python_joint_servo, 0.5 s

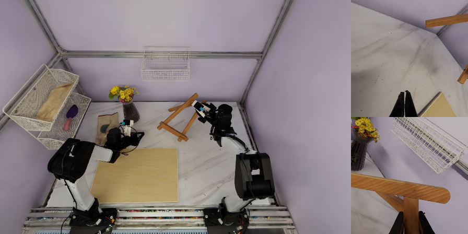R joints 3 91 55 31 -33 -40, 470 -181 272, 80 59 -9, 51 -61 60, 19. L joints -13 107 38 46 29 -24, 411 123 83, 66 -66 -35, -43 -72 55, 0. Camera -120 -61 902, 63 -1 -78, -1 -100 1
right.servo_j([0.049, 1.595, 0.963, 0.545, -0.571, -0.697])
right.gripper.move(0.019)
left.servo_j([-0.233, 1.875, 0.655, 0.809, 0.510, -0.412])
left.gripper.move(0.000)

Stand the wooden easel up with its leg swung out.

right.servo_j([-0.028, 1.684, 1.155, 0.234, -0.578, -1.088])
right.gripper.move(0.005)
left.servo_j([-0.073, 1.498, 0.536, 0.301, 0.547, -0.237])
